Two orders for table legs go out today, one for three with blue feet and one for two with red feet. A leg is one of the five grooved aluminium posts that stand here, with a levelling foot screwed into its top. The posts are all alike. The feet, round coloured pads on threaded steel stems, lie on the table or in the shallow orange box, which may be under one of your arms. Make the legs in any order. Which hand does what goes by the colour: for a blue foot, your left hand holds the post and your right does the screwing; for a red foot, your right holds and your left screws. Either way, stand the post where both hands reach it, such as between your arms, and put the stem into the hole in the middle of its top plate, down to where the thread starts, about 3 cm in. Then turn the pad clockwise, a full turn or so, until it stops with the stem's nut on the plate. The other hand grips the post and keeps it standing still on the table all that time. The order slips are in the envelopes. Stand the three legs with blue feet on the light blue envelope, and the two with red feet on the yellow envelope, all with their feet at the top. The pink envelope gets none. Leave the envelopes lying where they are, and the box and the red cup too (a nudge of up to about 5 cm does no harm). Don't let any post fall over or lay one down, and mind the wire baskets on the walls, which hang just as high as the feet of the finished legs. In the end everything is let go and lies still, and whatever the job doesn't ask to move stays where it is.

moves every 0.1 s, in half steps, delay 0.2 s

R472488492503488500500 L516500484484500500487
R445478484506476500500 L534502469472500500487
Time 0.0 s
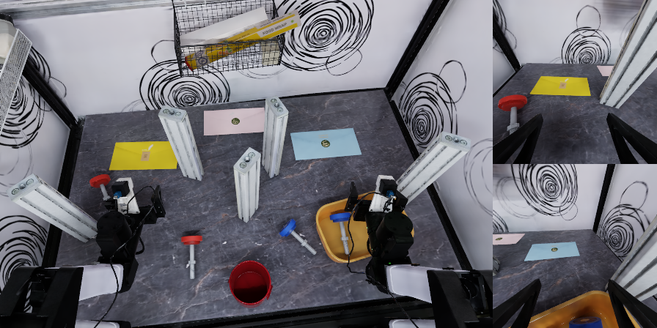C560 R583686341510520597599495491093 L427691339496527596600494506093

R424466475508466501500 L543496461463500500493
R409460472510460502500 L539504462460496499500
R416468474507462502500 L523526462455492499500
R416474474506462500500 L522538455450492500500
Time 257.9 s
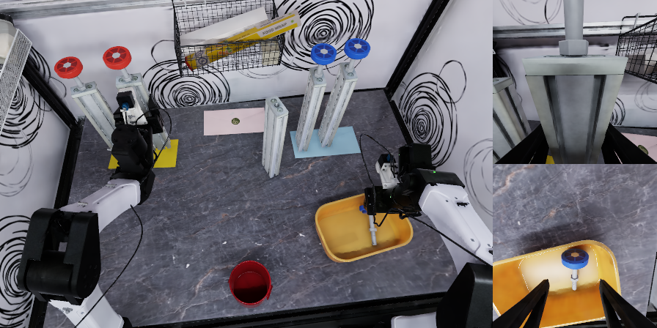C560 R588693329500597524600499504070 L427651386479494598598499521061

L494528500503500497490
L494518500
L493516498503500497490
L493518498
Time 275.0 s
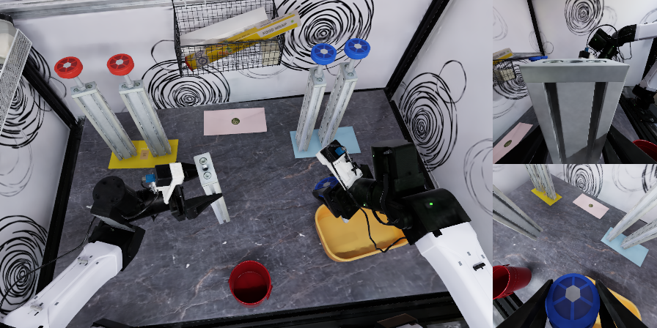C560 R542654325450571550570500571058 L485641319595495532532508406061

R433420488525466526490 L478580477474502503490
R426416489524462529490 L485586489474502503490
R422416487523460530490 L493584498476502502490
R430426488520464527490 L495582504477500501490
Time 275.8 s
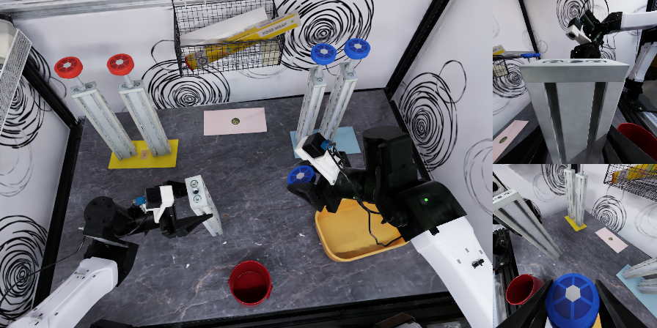C560 R524639322424552539547501588058 L481648312596495528528510405061

R428416477517458533490 L495568509471496503490
R436422480514462530490 L495564509471496503490
R435418476514460532490 L493564511471496503490
R433414473513458534490 L493564511470496502490
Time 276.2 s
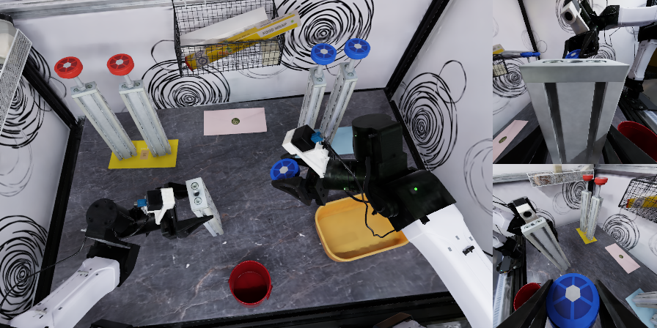C560 R515632322414542528532502595058 L481650312596494527528511405061

R441422474512462529490 L495560509471496503490
R440418472510460531490 L497542505478498502490
R437416469507458533490 L500518503488498502490
R447424471506464529490 L500506503
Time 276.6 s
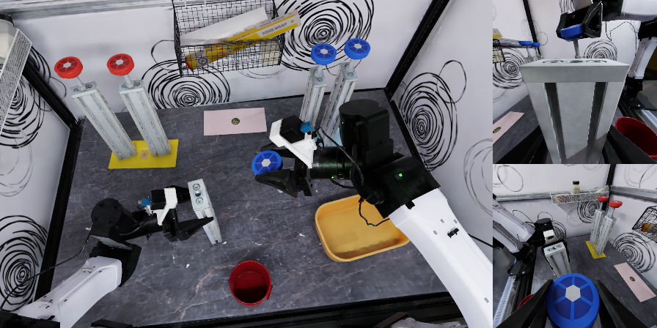C560 R506624321406532515516501599058 L480656313596498529529503404061

R445422468504460530490 L500504503
R443418467503456531490
R453426469505462527490
R448430466502460527490
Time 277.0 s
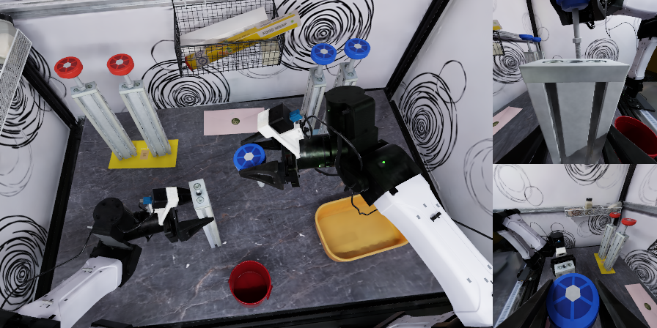C560 R498616319402521500501501600058 L480658314595500530530499405061

R444428461499458527490
R452434465501462523490
R448440463501462523490
R447444461500462521490 L500496497
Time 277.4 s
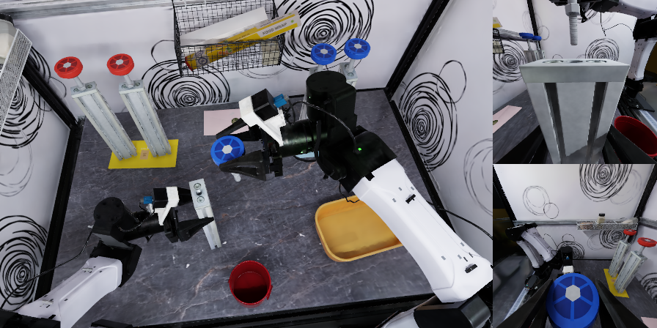C560 R488609318402510484484502599058 L480658314595500530530498405061

R459452467501470517490
R462462467502472512490
R469470469502476509490
R478472474504482507490
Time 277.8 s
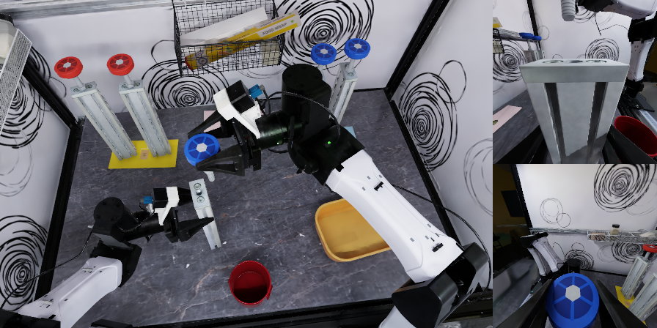C560 R479605315405502469469502595058 L480658314595500530530498405061

R488482476502488506490
R498486486501492504490
R501486489503496503490
R502488490
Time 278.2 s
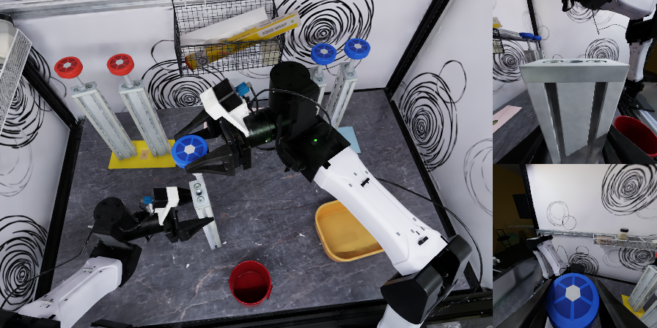C560 R476603313407500462462501593058 L480658314595500530530498405061

R501490492
R498506488501488502490 L500504500
R494518487501484502490 L500508503
R490528488501480502490 L501510502
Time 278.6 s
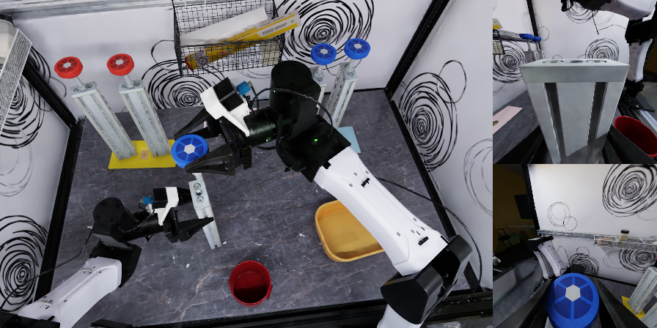C560 R476602312408499461461500592058 L480658313595500530530499405061

R491528492500484500490 L501510502
R495530497499486498490 L501512502
R499526498499488498490 L500514500
R500526497499488498490 L500514500
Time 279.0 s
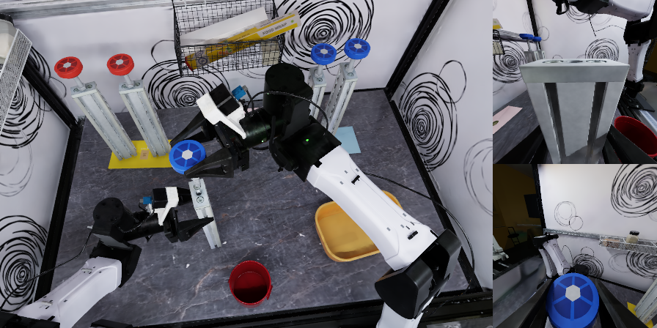C560 R475604311412499453453498588058 L480658313595500530530499405061

R499528498499490498490 L501516502
R500526500497492497490 L500516503
R498528501497492497490 L500516503
R498532504495492497490 L501514502
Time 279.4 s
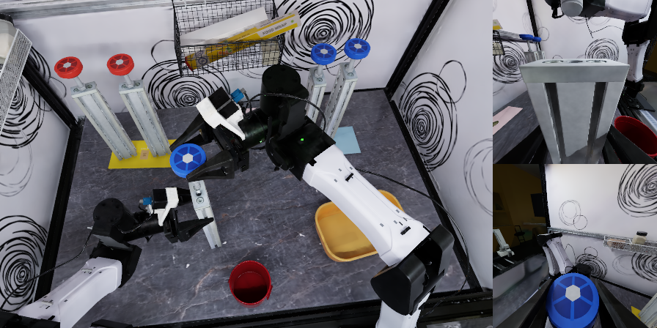C560 R475606310414499448448497586058 L480658313595499530530499405061

R498528504496494498490 L500512503
R498524504 L500512503
R498516504 L500512503
R498512504 L500512500
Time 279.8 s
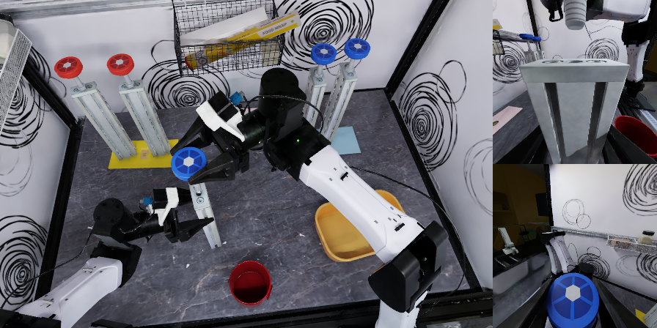C560 R475608309417499445445497583058 L480658313595499530530499405061

R497514505 L500512500
R498516507496502495490 L500512500
R498516507496502495490 L500512500
R497512505496502495490 L500512500
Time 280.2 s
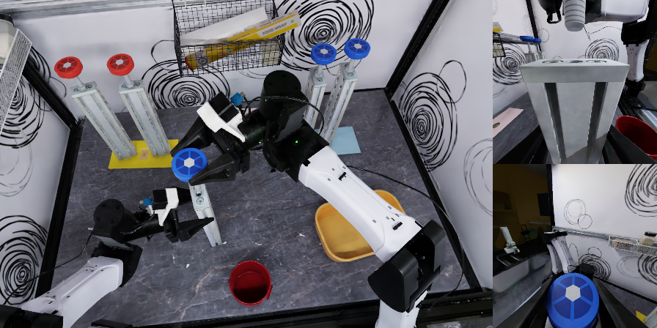C560 R475608309417499444444496583058 L480658314595498530530501405061

R497508505 L500512500494500500490
R498502504 L500512500
R500496503 L500512500494500500490
R501490502 L500512497493500501490
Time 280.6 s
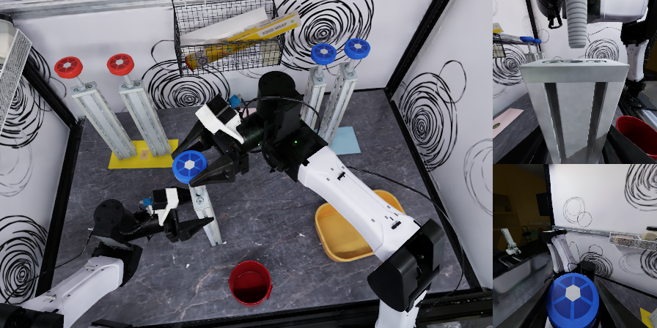C560 R475611310417499444444501583058 L480658314595498530530502405061

R501488502 L499512498493500501490
R500490500 L499512498493500501490
R502494499 L500512500493500501490
L500512500493500501490
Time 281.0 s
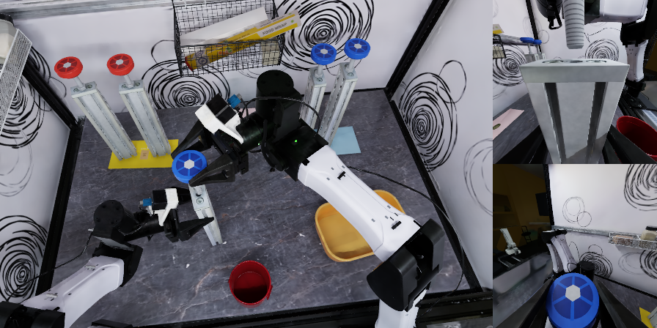C560 R475610310417499444444500583058 L480658314595498530530502405061

L500512500493500501490
L500512500493500501490
L500512500493500501490
L500512500493500501490
L500512500493500501490
L500512500493500501490
L500512500493500501490
R503500497 L500510500493500501490
R503500495 L500510500493500501490
R503500495 L500510500493500501490
R503500495 L500510500493500501490
R505498496 L500510500493500501490
R505498496 L500510500493500501490
R503500495 L500510500493500501490
R505500493 L500512500493500501490
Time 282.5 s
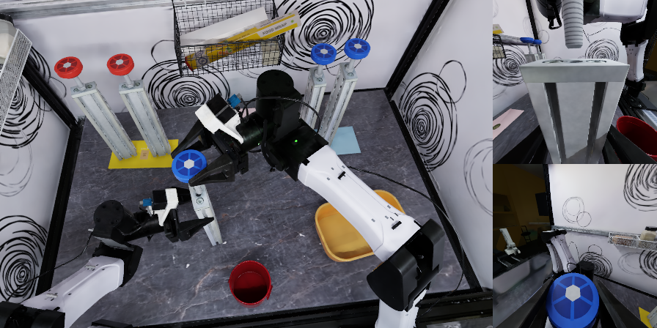C560 R475611310417499444444500583058 L480658314595497530530502405061

R505500493 L500510500493500501490
R505496493 L500510500493500501490
R505494493504500505490 L500510500493500501490
R505496493 L500510500493500501490
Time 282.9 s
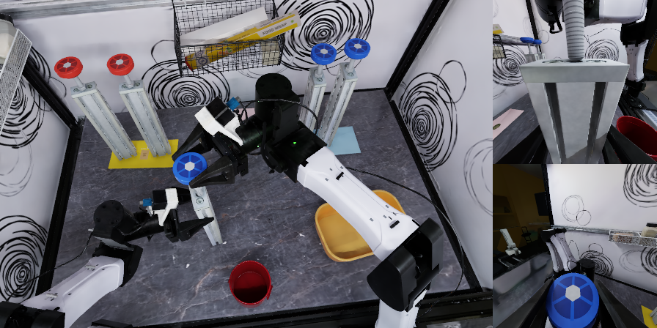C560 R474613310417499444444502583058 L480658314595497530530502405061

R505500496 L500510497493500501490
R505500496 L502510499493500501490
R503504497 L502510499493502501490
R502512496 L500510497493502501490
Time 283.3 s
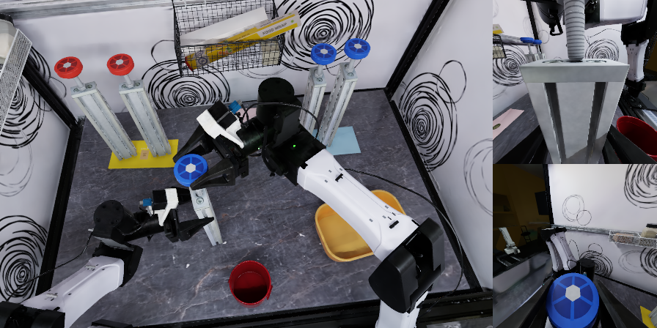C560 R475614310417499444444500583058 L480658314595497530530502405061

R500518497 L499510498493502501490
R500526500 L500510500493500501490
R500528503495500497490 L500510500493500501490
R497534505492500494490 L500510500493500501490
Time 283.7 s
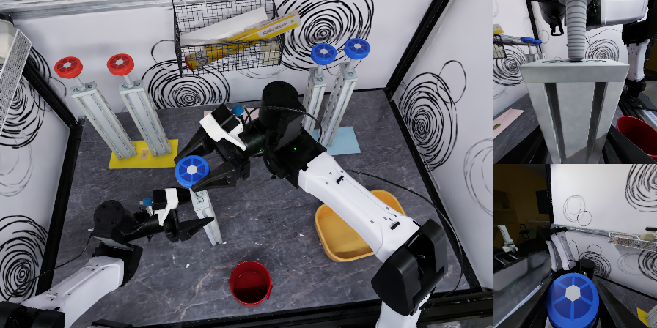C560 R475614309417499445445496583058 L480658314595497530530502405061

R495540507491498492490 L500510500493500501490
R494546508489498491490 L500510500493500501490
R494552508488498489490 L500510500493500501490
R492558509487498488490 L502510499494500502490
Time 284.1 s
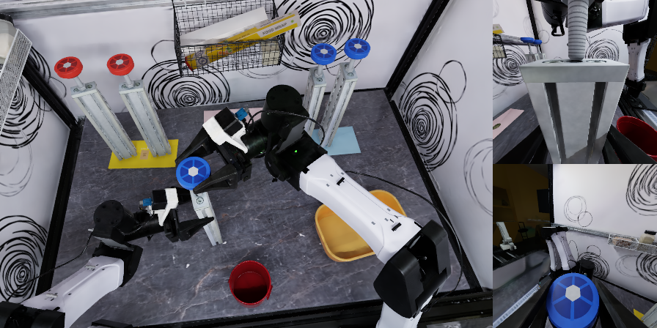C560 R476614308417498445445492583058 L480658314595498530530502405061

R492558509484498487490 L502510499494502502490
R491558511484498487490 L500510497
R491558511483498486490 L500510497
R489556512482498484490 L500510497
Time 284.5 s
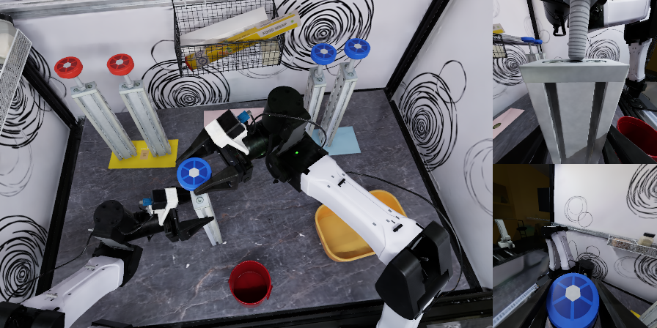C560 R476614308417498445445488583058 L480658314595498531531502405061

R489558515480498483490 L502510496
R489556515480498483490 L502510496
R489556515477498482490 L502510496
R488556513477498482490 L502510496
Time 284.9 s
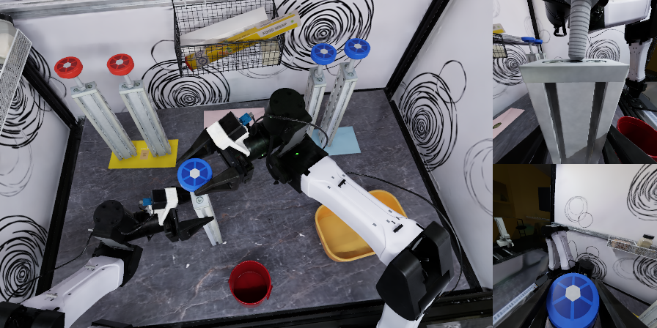C560 R476614307417498445446486583058 L480658314595498531531501405061

R488556513477498482490 L502510496
R489558515477498482490 L502510496
R489558515477498482490 L502510496
R489558515478498480490 L502510496
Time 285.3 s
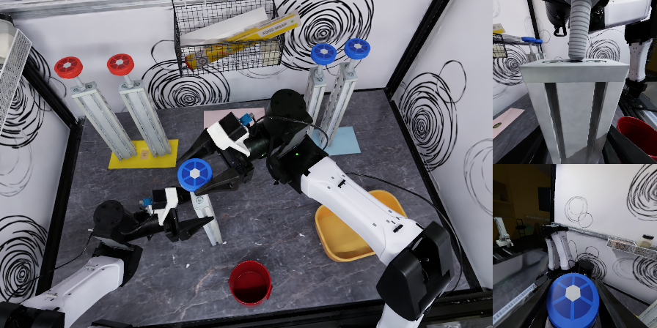C560 R477614307416497445446486583058 L480658314595498531531501405061

R489558515478498480490 L502510496
R487556516478498480490 L502510496
R488556513476496481490 L502510496
R488556513477496482490 L502510496
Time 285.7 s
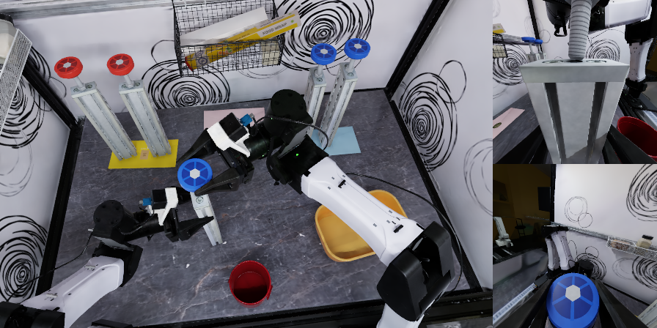C560 R477614307416498445446486583058 L480658314595498531531501405061

R489556515477496482490 L502510496
R489556515477496482490 L502510496
R489554515480498483490 L502510496
R491552511480496483490 L502510496
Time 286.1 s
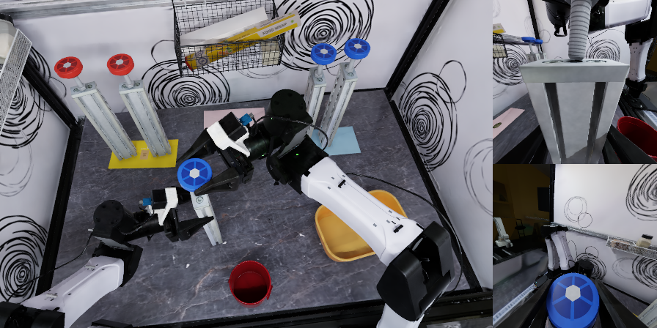C560 R476614308416497446446486583058 L480658314595498531531501405061

R497500500488496489490 L500510497
R500476497491496492490 L502510496
R503452497492494494490 L500510497
R508418491 L502510499
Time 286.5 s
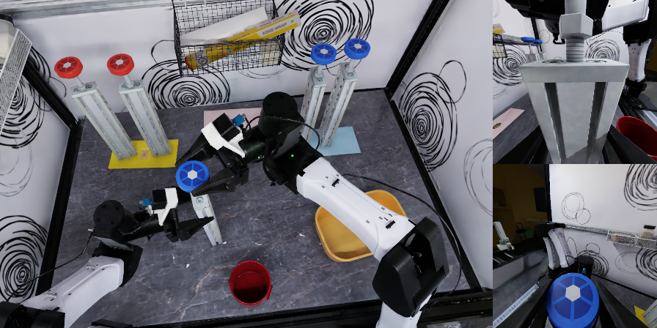C560 R475619309416498446447494584058 L480658314595498530530502405061

R509424489 L502510499
R510432487 L502510499
R513430484505500503490 L503510497
R514430483507502505490 L503510497
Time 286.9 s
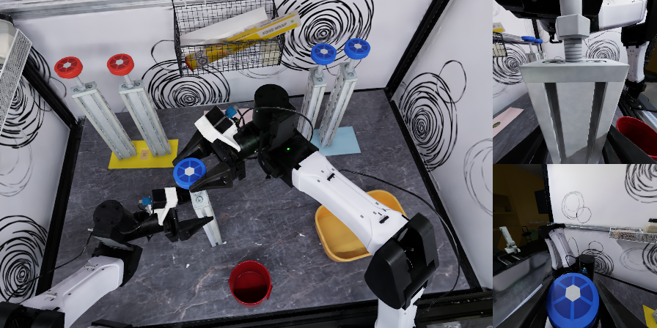C560 R473619311417499444444502583058 L480658314595498531531500405061

R514430483507502505490 L503510497
R515430480508502506490 L502510496
R515432480508500506490 L502510496
R516432479509500508490 L502510496
